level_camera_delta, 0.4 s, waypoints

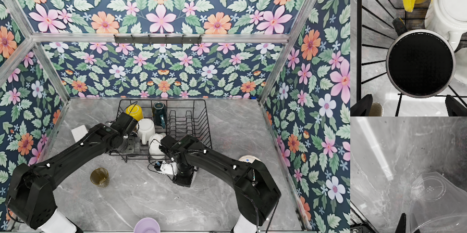R 42 806 322, 4 100 -3, 28 2 96, 6. L -210 766 454, -5 91 41, 100 4 3, 95. Camera 900, 1 78 63, 100 -1 0

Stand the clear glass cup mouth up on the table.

R447483446503503503494 L453464456488521498500
